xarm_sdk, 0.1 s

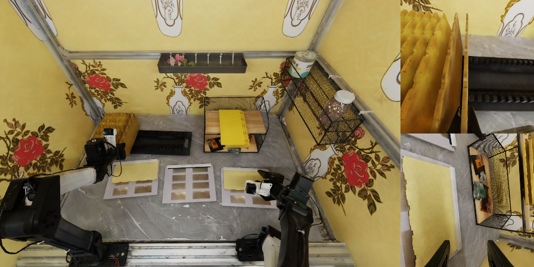R 241 -324 120, 79 31 -54, 60 -15 79, 43. L 438 299 108, 87 -13 -48, -9 -99 9, 4. Camera -76 -70 799, 64 -1 -77, -3 -100 -1
right.set_servo_cartesian([240.9, -323.9, 120.3, 124.2, -17.6, 99.8])
right.set_gripper_position(417)
left.set_servo_cartesian([437.5, 299.5, 107.5, 169.5, -60.9, 3.8])
left.set_gripper_position(41)

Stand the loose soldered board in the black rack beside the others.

right.set_servo_cartesian([241.0, -323.9, 120.5, 124.1, -17.6, 99.9])
right.set_gripper_position(422)
left.set_servo_cartesian([438.8, 299.6, 103.3, 169.8, -60.7, 3.8])
left.set_gripper_position(0)
